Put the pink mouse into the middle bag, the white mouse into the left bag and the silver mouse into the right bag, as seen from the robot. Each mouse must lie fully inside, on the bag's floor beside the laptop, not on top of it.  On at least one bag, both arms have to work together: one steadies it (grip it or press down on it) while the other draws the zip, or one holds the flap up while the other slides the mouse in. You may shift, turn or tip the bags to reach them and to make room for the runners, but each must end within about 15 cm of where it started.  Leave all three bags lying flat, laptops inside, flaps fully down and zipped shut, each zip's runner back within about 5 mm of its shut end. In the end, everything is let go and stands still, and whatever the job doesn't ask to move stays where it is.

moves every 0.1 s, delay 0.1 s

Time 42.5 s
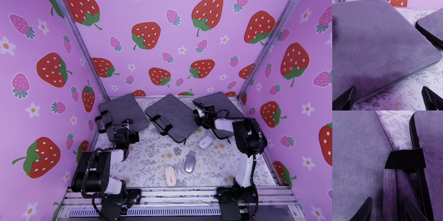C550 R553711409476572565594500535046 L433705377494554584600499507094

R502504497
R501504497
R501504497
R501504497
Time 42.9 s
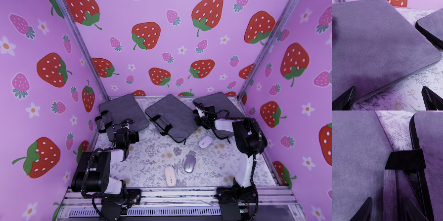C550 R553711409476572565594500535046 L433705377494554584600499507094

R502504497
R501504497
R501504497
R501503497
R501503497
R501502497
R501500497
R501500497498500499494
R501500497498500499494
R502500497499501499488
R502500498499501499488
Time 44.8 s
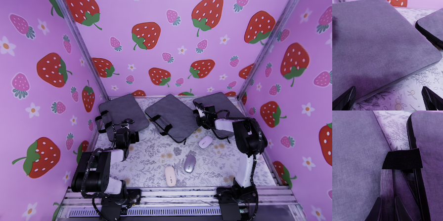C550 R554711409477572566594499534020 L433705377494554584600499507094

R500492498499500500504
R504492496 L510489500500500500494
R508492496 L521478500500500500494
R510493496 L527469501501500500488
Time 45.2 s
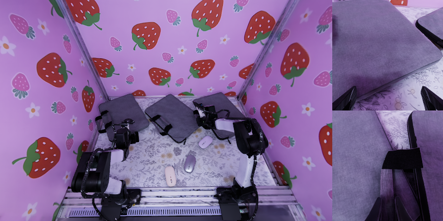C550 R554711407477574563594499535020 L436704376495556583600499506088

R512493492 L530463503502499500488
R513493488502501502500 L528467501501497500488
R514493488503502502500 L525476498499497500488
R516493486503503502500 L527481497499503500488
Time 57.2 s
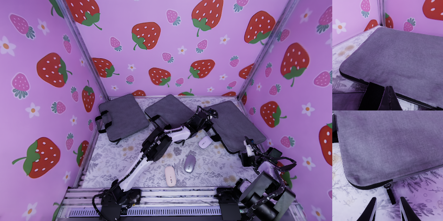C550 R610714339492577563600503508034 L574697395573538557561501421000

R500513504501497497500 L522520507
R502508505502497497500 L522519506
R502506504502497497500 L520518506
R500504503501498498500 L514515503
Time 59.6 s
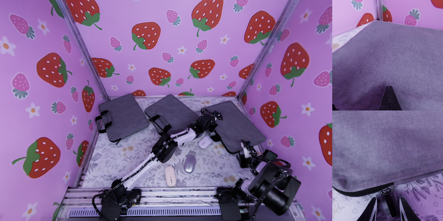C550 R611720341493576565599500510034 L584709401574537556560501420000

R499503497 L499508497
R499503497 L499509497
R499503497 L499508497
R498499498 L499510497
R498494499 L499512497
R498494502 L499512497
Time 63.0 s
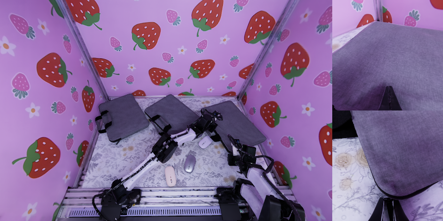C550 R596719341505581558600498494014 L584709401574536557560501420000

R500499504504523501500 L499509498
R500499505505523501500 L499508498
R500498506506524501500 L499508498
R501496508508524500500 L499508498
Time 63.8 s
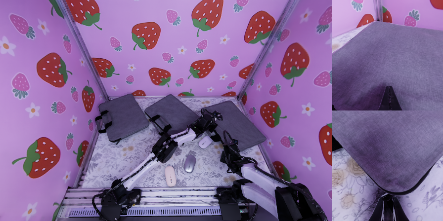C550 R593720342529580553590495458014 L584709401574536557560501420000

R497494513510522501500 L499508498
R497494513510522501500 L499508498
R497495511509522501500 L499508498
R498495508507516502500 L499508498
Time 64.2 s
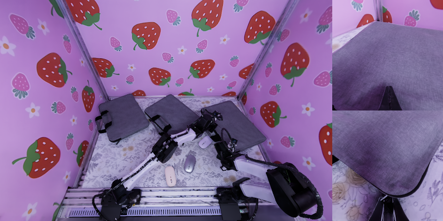C550 R592720344542577549580494441014 L584709401574536557560501420000

R500495506506510502500 L499508498
R501496504506506502500 L499508498
R501495505505503501500 L499508498
R501495505504502500500 L499508498
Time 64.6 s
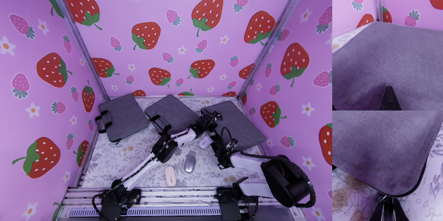C550 R592720344544576547576497435014 L584709401574536557560501420000

R501495505504501499500 L499508498
R501495505503501499500 L499508498
R501496505503501499500 L499509498
R500496504 L499508498
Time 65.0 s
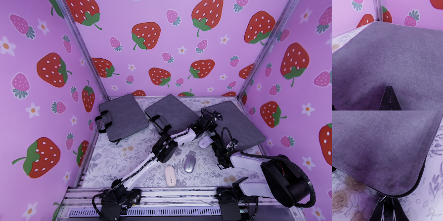C550 R592719345545576548575497434014 L584709401574536557560501420000

R499497504 L499508498
R499498503 L499509498
R499499502 L499508498
L499508498
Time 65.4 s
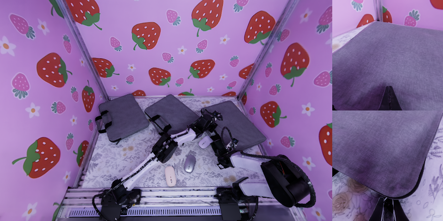C550 R592719345545575549575498433014 L584709401574536557560501420000

L499508498
L499508498
L499508498
L499508498
L499508498
L499508498
L499508498
L499508498
L499508498
R499500501500500501510 L499508498
R499500501500500501510 L499508498
R500500499499500500506 L499508498
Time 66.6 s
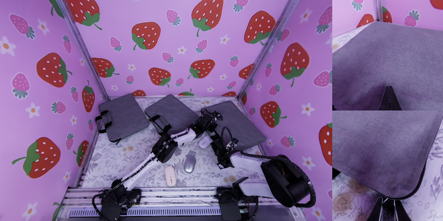C550 R592718346545574550575499434023 L584709401574536557560501420000

R501501498 L499508498
R501501498 L499508498
R501501498 L499508498
R499498496 L499508498
R497495494 L499508498
R496489492499500500507 L499508498
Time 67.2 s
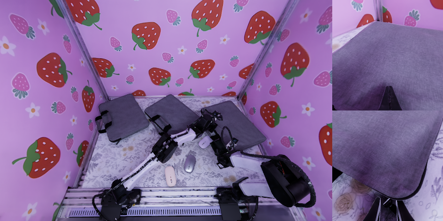C550 R591718346545575549575499434023 L584709401574536557560501420000

R496485490499500500507 L499508498
R498480489499501499507 L499508498
R499479487 L499508498
R503487487497502497500 L499508498
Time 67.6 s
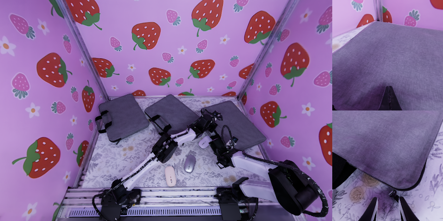C550 R588711346542575552576503435033 L584709401574536557560501420000

R506495488497502497500 L499508498
R508501489496502497500 L499508498
R507501491497501497500 L499508498
R506500493498501497500 L499508498
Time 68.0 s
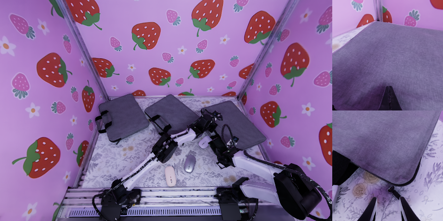C550 R588710344543575550575501434033 L584709401574536557560501420000

R505500495 L499508498
R504500496 L499508498
R503500497 L499508498
R502500498 L499508498
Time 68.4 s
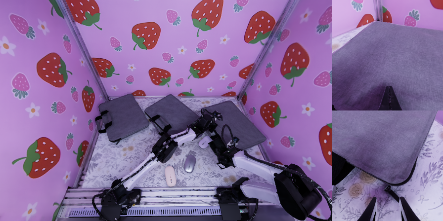C550 R589710343545575549575499433033 L584709401574536557560501420000

L499508498
L499508498
R500502499 L499508498
R500502499 L499508498
R500502499 L499508498
R500502499 L499508498
L499509498
L499508498
L499508498
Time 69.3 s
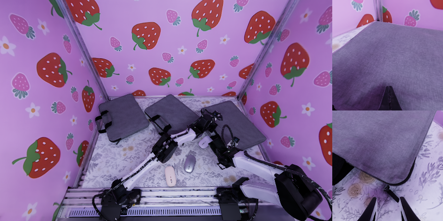C550 R589710343545575549575498433033 L584709401574536557560501420000

L499508498
L499508498
L499509498
L499503498
L499499499
L500494499
L500489499
L500484499
L500479501
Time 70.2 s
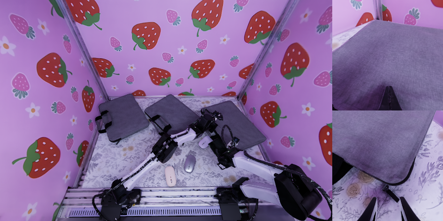C550 R589710343545575549575498433033 L584709400573539556560501420000

L499467500501500498500
L498455500503500496500
L496443499505500493500
L495430500507500491500
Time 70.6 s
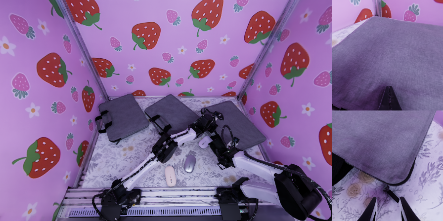C550 R589710343545575549575498433033 L584710398572542554560500420000

L493421501509499489500
L496421505510499488500
L499421509511499487500
L501421513511499487500
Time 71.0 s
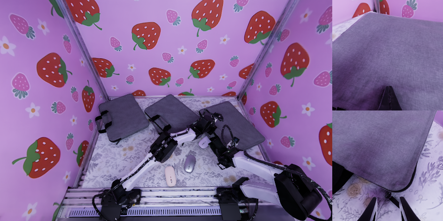C550 R589710343545575549575498433033 L581710395572545553559500419000

L502421514512499486500
L502421514512499486500
L502421514512499486500
L503422514512499486500
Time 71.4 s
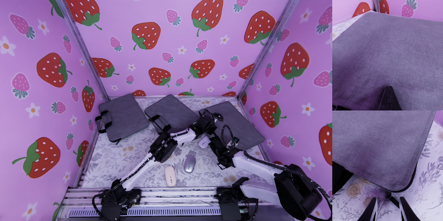C550 R589710343545575549575498433033 L581710394572545553559500419000

L504424513511499487500
L500421508512499486500
L491427500510499488500
L482440492508499491500
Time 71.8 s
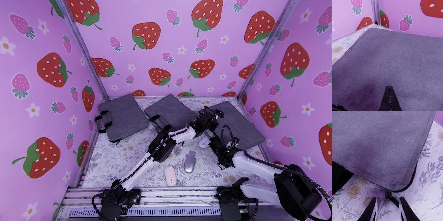C550 R589710343545575549575498433033 L581693395575536555559500420000

L476457487505499495500
L474468486504500496500
R499491500 L469477486503500497500
R499482501 L465480486504500497500
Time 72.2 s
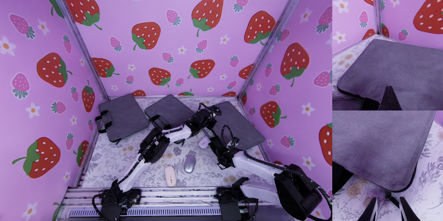C550 R589710343545575549575498433033 L572683389576534556560499420000

R498476501 L467481489504499497500
R491476507502501500509 L467479489505500496500
R485481508502501499509 L467479488505500495500
R484487508501502498505 L468482488504500496500
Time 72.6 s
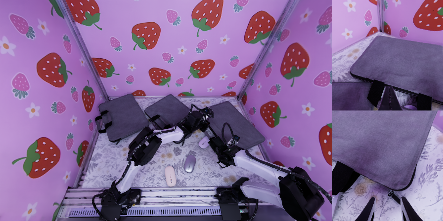C550 R586705344545574550575499434041 L559680383575534556560499420000

R481491510501504497511 L467482490504500496500
R478493513503506497511 L465483491505501496500
R477494514503506497506 L466486492504501497500
R478494514504507498512 L465487494505499499509
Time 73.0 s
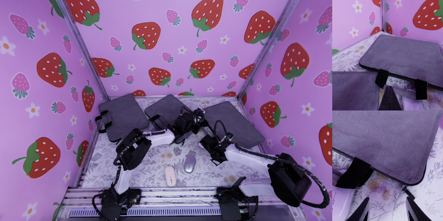C550 R578705348547573550574497433052 L546677379575533557561499420000

R479493514505507498511 L464488496506497502509
R478494514504506498506 L461490495506495504507
R478495513504506497511 L458493499506493506511
R478495513503506497511 L455497503506491508511
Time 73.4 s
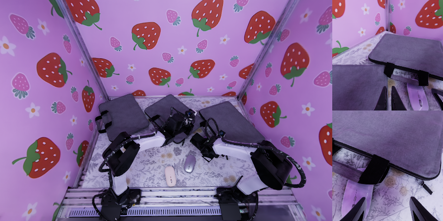C550 R569705353550571550571499430067 L534672376573532560563503422012

R479495512503506496506 L453502506505490510506
R487494508502504496500 L464506506503491509500
R488494507502504496511 L463507506503491509511
R487494508502504495511 L461508505503491510511
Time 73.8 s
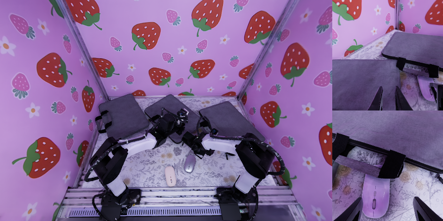C550 R562705357553569550568501427078 L522670377566534567568510427022

R481495511502504495507 L452509505503490511506
R486496508501503495500 L462506506503491509500
R496495503500503496500 L463505505503491509512
R504494499499502496500 L461507505503491510512
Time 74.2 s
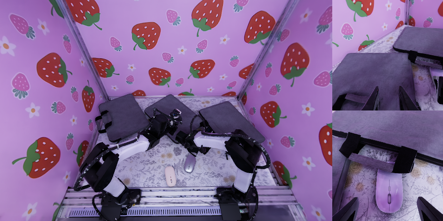C550 R555706360555567550566502425084 L510670377559536573572517433033

R506494498499501496500 L453509504503490512506
R505494499499501496500 L462507505502492510500
R504494499499501496500 L463506504502492510511
R504494499498500496500 L461508504502492510511
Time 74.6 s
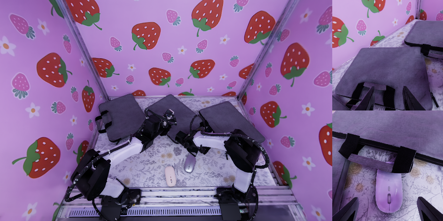C550 R556705360556567550565502424084 L498669378550537578576524439044

R503496500498500497500 L452510504502490511506
R503498499499500497500 L462509504502492510500
R502499500 L463507503502492510511
L462507503502492510511
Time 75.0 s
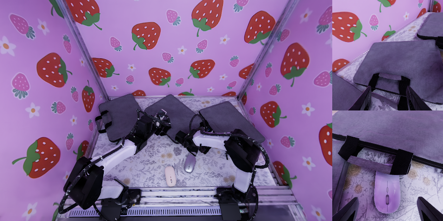C550 R557704360558565549565499424084 L486669378542538583578532446054

L453508503502490511506
L462507504501492509500
L464507503501492510511
L462508503501492510511
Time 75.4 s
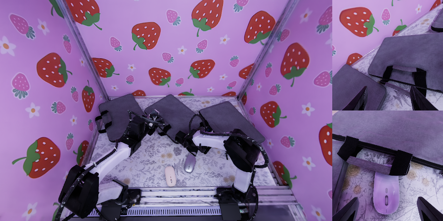C550 R557704360558565549566498424084 L474669379532538587580539454065

L454509502501491511507
L463508502501492510500
L465506502501493510511
L463507502501493510511
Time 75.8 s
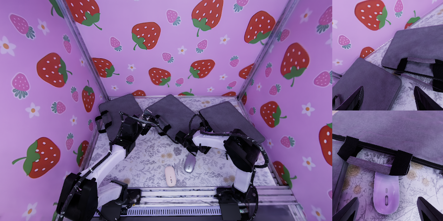C550 R557704360558565549566498424085 L462669379522538590580546461076

L457507502501492510506
L465507502500493509500
L473506502500496508511
L477507502500497507511
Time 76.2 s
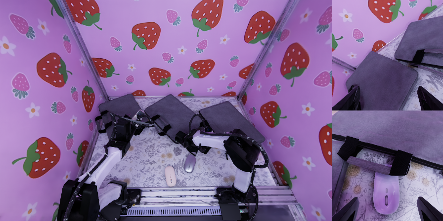C550 R557704360558565549566498424085 L449669380511537592579553470086

L477507501500497506506
L481506501500497505500
L487503502501499504500
L489502503501499503500
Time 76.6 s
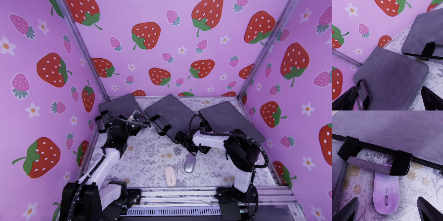C550 R557704360558565549566498424085 L442670380505537593578557473092

L490503503501499503500
L491502503
L492502503501499502500
L491501503502499502500
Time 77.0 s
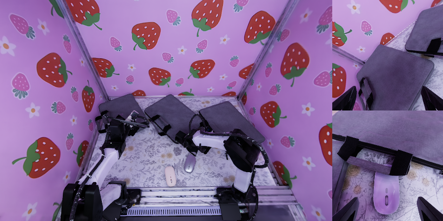C550 R557704360558565549566499424085 L439670380502538593577559474092

L494501503
L496501503
L499500503
L500500503
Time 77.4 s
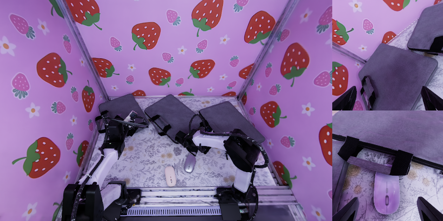C550 R557704360558565549566499424085 L437670380501537593576560475092

L500500503
L499500503
L499501503
L499502502
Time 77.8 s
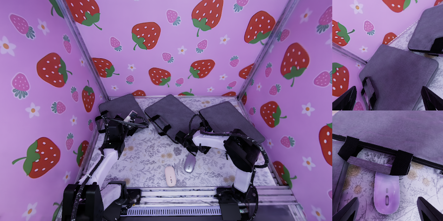C550 R557704360558565549566499424085 L437669380501536593576560476092

L500504502
L500504501
L500504501
hold
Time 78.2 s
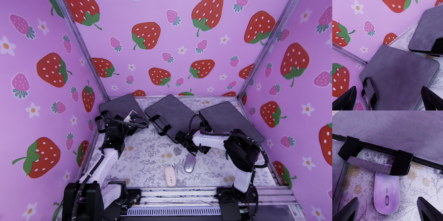C550 R557704360558565549566499424085 L437670380501536593576560476092

hold
hold
hold
R504511504
R508521508
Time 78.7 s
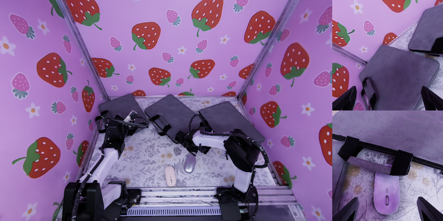C550 R556704360557565549566500424085 L437670380501536593576560476092

R508522507
R510525505498500499495
R507522505498499499495
R506522504
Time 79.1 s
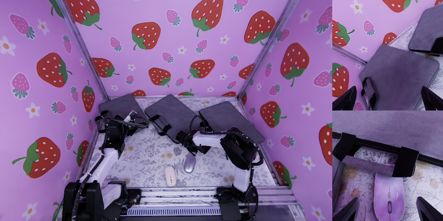C550 R558710363557566549565501424080 L437670380501536593576560476092

R506521501
R505518499
R504515498
R505514498
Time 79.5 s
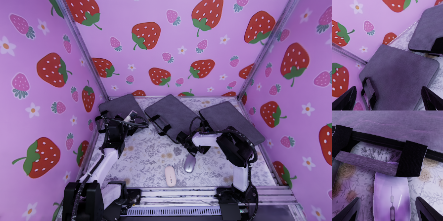C550 R558715364557566549565501424080 L437670380501536593576560476092

R505512497
R506513497
R506513496
R506512496498500498500
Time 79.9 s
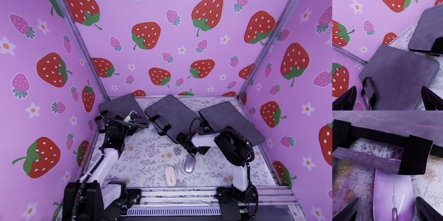C550 R558718364557566550565502424080 L437670380501536593576560476092

R507509496498500498500
R506506496
R506504496
R507504496498500498500
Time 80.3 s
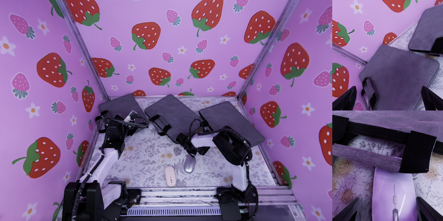C550 R558719364557566550565501424080 L437670380501536593576560476092

R507504496498500498500
R506503497
R504502498
R502502498
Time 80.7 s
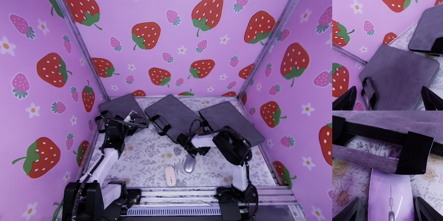C550 R559719364558565549565500424080 L437670380501536593576560476092

R501502498
R500502498
R500502498
R500502498
R500502498
R500502498
R500502498
R500502498
R500502498
R500501498
R500499498
R500499498498500500494
R500499498498500500494
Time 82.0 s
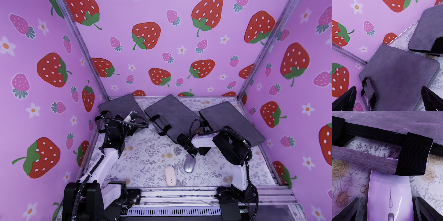C550 R559719364558565550565500424078 L437670380501536593576560476092

R500499498498500500488
R500499498498500500488
R500500498498500500488
R500499498498500500488
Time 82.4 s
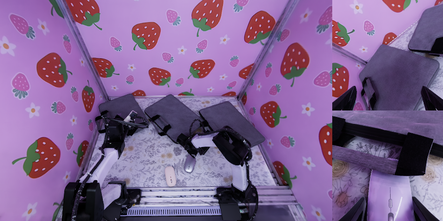C550 R559719364558565549565500424062 L437670380501536593576560476092

R500500498499500500488
R500500498499500500488
R500499499499500500494
R500499499499500500494
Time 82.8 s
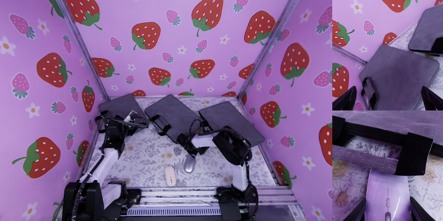C550 R560719363558565549565499424058 L437670380501536593576560476092

R493498494500500500494
R486497489500500500504
R480491486
R476487487
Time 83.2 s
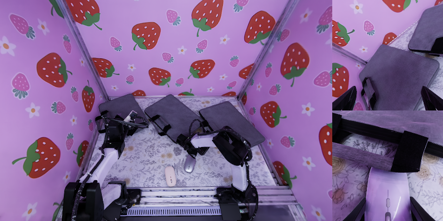C550 R558719360559567546565495424058 L437670380501536593576560476092

R477473492505501502500
R481460496507502501500
R479458499507497501500
R476458501508493501500
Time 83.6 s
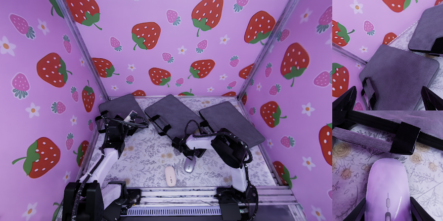C550 R551714355558569544566492425058 L437670380501536593576560476092

R472467501509485502500
R468475503509479502500
R466482505509475502500
R463486508509473503500
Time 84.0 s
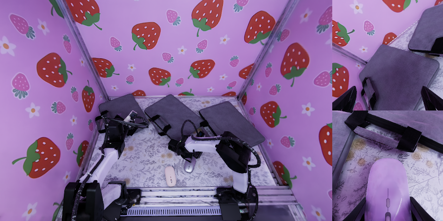C550 R544709351550570551577491437058 L437670380501536593576560476092

R459486510510473504500
R456485512511472505500
R454483512512472506500
R454483511512472506500
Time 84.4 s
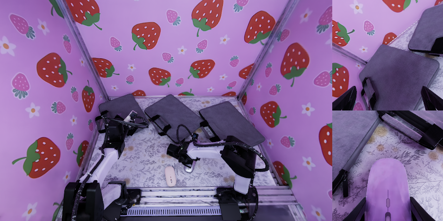C550 R536710349534572561591490461058 L437670380501536593576560476092

R452482511512472507500
R451481510512472508500
R450481509511473509500
R448479508511473510500
